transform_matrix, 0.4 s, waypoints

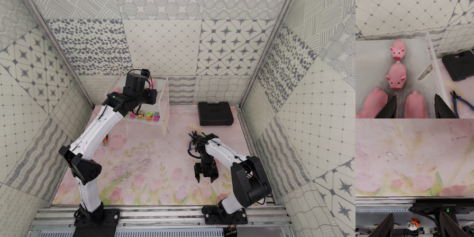R 143 -215 89, -38 0 -92, 0 -100 0, 62. L 478 54 375, 82 -24 -51, -27 -96 3, 52. Camera -119 -69 903, 63 -1 -77, -1 -100 1
right matrix: 0.924 -0.002 -0.381 0.143 -0.004 -1.000 -0.003 -0.215 -0.381 0.004 -0.924 0.089; gripper: 0.062
left matrix: 0.499 -0.267 0.825 0.478 -0.114 -0.963 -0.243 0.054 0.859 0.027 -0.511 0.375; gripper: 0.052

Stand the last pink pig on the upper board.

right matrix: 0.924 -0.002 -0.382 0.143 -0.003 -1.000 -0.003 -0.215 -0.382 0.004 -0.924 0.089; gripper: 0.063
left matrix: 0.520 -0.253 0.816 0.470 -0.138 -0.967 -0.212 0.053 0.843 -0.003 -0.538 0.362
